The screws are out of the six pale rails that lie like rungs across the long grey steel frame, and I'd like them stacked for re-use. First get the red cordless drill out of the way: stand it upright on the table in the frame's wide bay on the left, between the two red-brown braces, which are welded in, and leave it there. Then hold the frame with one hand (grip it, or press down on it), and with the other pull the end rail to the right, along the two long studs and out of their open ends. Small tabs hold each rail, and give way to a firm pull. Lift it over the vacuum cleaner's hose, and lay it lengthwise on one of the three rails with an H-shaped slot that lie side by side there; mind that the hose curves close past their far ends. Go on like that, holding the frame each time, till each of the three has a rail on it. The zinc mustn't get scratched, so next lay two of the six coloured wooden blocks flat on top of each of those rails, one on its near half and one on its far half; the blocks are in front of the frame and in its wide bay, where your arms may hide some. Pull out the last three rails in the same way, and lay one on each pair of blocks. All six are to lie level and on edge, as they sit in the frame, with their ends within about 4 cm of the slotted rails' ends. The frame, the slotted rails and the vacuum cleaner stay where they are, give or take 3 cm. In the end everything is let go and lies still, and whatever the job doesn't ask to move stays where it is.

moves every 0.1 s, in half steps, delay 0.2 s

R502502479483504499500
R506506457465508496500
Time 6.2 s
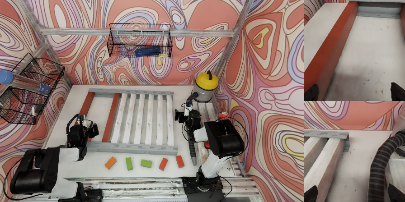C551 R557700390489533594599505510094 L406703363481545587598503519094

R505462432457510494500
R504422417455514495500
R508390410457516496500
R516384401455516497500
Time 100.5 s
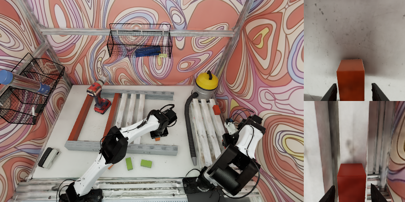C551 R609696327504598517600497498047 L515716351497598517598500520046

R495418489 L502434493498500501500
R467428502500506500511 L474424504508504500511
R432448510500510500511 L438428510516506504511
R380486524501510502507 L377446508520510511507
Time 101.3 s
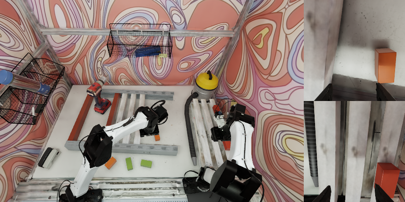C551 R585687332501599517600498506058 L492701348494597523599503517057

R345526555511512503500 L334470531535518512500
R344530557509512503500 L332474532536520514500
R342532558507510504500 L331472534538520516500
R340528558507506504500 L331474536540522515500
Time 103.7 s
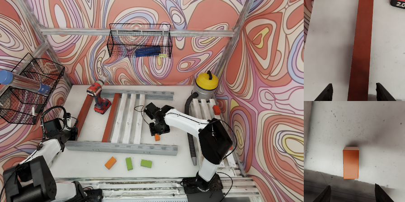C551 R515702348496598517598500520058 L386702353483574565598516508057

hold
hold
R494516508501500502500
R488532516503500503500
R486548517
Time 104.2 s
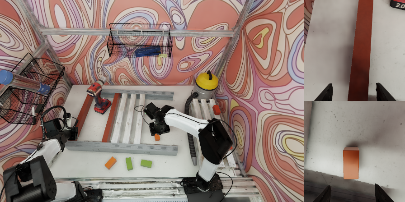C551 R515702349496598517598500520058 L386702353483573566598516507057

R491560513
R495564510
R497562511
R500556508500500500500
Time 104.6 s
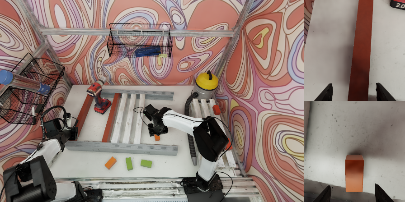C551 R513710351496598518598500520058 L386702353483573566598516507057

R505550503498500499500
R504534501
R506520500
R506510500498498501460
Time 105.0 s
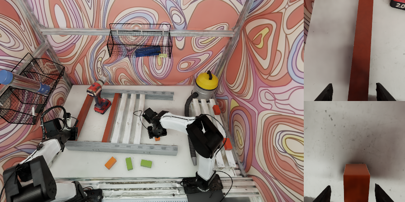C551 R512717351496598517598500520058 L386702353483573566598516507057

R508508498498500499460
R507508496498500499460
R507508496498498499473
R509508495498498499472
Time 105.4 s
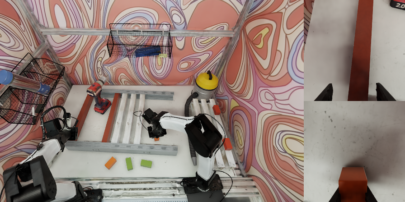C551 R512718352496598518598500520029 L386702353483573566598516507057

R507506496498498499472
R513490488494500495490
R519472480492500494490
R522446477491500492490
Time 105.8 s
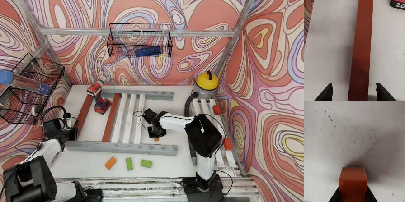C551 R512718352496598518598500521029 L386702353483573566598516507057

R520420475492500494490
R537398497498498499490
R556384519
R599394539
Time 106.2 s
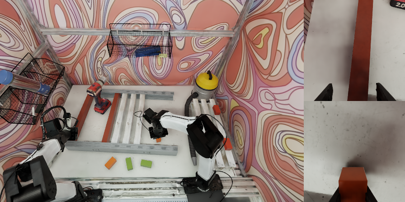C551 R515712349500599513598497521029 L386702353483574566598516507057

R628406549501500504490
R645422551499500502490
R645428551499498504490
R641430554501498504490
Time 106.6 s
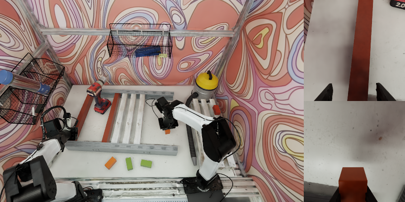C551 R535700358500599514599498514029 L386702353483574566598516507057

R639430554504498505490
R639434554504498505490
R639444554501498504490
R639458560501500502490
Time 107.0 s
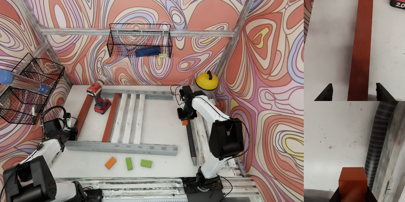C551 R561691369500599516600499507029 L386702353483574566598516507057

R640466564501502504490
R629482560501504504490
R616496551501506504490
R565518529
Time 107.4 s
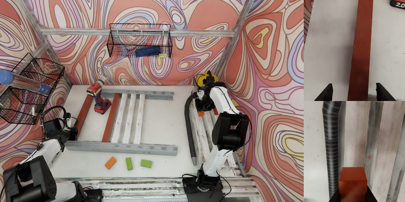C551 R584688379502599517600498500029 L386702353483574566598516507057

R522532512499496504490
R497518505502494506490
R488506508504494505490
R489494512506496505490
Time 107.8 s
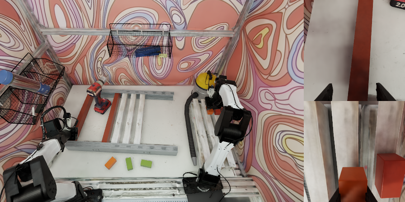C551 R597692383503599515600498496029 L386702353483574566598516507057

R490494509505496503490
R490494507505496503490
R490494507
R491494505
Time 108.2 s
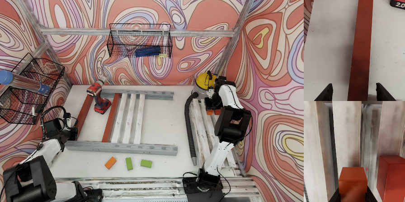C551 R597693383502599516600498497029 L386702353483574566598516507057

R492494502
R494494502
R496494501
R498494501
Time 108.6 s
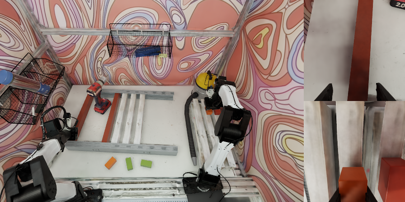C551 R596693384500599517600500498029 L386702353483574566598516507057

R500494500
R500496500
R500494500
R500496500
R500496500
R502496499
R502496499
R502496499
R502496499
R502496499
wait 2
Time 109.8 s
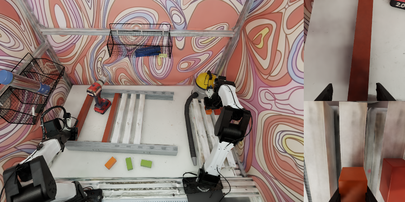C551 R596692384500599517600500499029 L386702353483574566598516507057

hold
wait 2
R501512502
R497522505
R498530501
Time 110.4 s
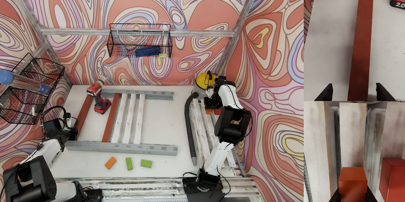C551 R596692384500598517600500499029 L386702353483574566598516507057

R497532497498502501490
R498522499
R499508502
R499508502498500501519
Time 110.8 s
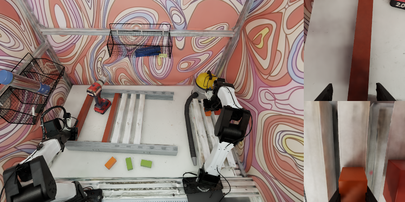C551 R595696383500599516600500499029 L386702353483574566598516507057

R499506502498500501519
R499506502498500501518
R499506502
R499506502
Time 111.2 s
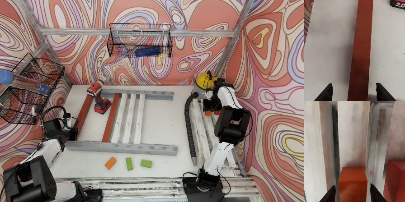C551 R595696383500599516600500499047 L386702353483574566598516507057

R499506502
R496488493494500502500
R494470481490500503500
R494444481492502502500
R496428480492502502500
R471422467499488502511
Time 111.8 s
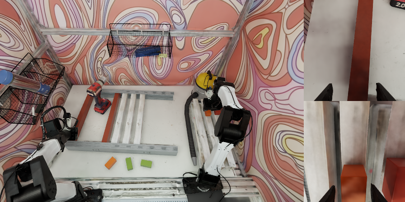C551 R595692383500599516600500499047 L386702353483574566598516507057

R446420452503474503511
R404440416504458505507
R375450396506446507500
R362470381504442507500
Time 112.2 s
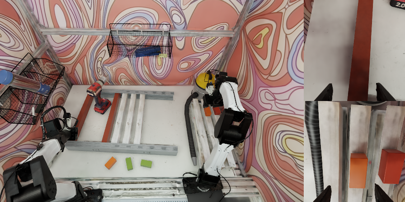C551 R591682381499598518600500505058 L386702353483574566598516507057

R361484385505442509500
R366502388504442507500
R367512392506442507500
R367518398509444508500
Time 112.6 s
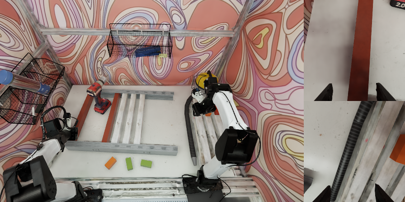C551 R566677360490598519593502538058 L386702353483574566598516507057

R369520404511446509500
R368528408512450511500
R369534410512454511500
R365540413512456513500
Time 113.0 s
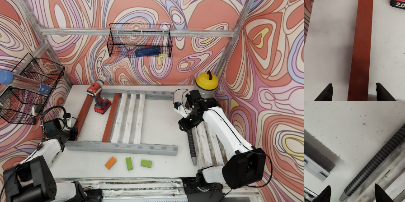C551 R547680344483597518577502564058 L386702353483574566598516507057

R365544417515458514500
R367550419515458514500
R366554421515458514500
R382560427512462511500
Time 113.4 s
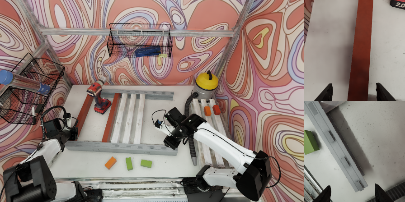C551 R525688326473595513552503586058 L386702353483574566598516507057

R394566434509466508500
R429560452505478503500
R452548466502486501500
R474524491
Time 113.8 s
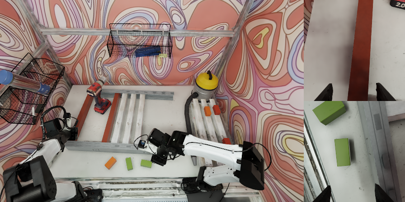C551 R506700309468595506524502597058 L386702353483574566598516507057

R486512502
R495506506
R499506504
R501508504
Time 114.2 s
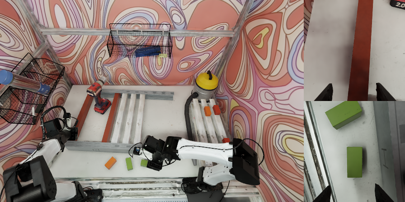C551 R503702307467594506521501598058 L386702353483574566598516507057

R503508503
R501504502
R501504502
hold
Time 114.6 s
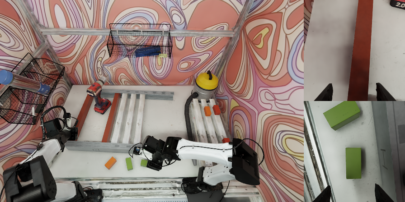C551 R503702307467594507523501597058 L386702353483574566598516507057

hold
hold
hold
R489512503501498504500
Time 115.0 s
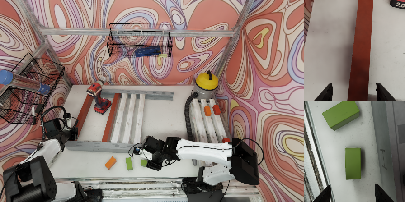C551 R503703308467594507523501597058 L386702353483574566598516507057

R473524508504498507500
R467540510504496507500
R465546508504496507500
R464546507502494508500
R464546507502494506500
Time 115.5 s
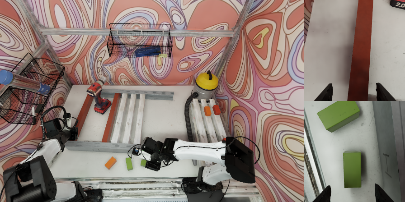C551 R501709308467594507523500597058 L386702353483574566598516507057

R472542504501494504500
R482538501500494500500
R489522499501494502500
R491508498501494502500
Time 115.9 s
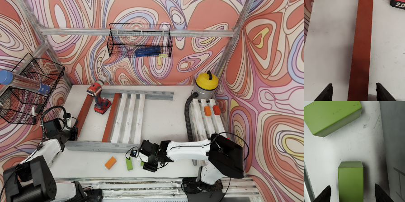C551 R498717309468594507523500597058 L386702353483574566598516507057

R491498498501494504460
R493496498501494502460
R495498497501494502460
R496498495500496500472
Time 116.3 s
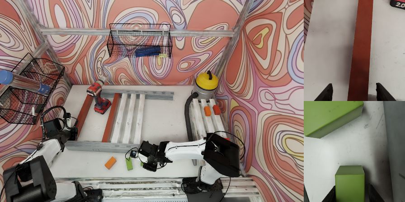C551 R497719310467594507522500598029 L386702353483574566598516507057

R496500495500496500472
R497498497500496500472
R511484495499498496490
R524470491496498493490
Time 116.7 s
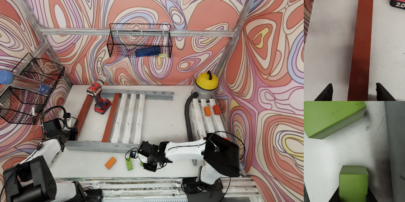C551 R497719309467594507520500598029 L386702353483574566598516507057

R532446488495500491490
R532422488495500491490
R548398498496514495490
R573390505498528494490
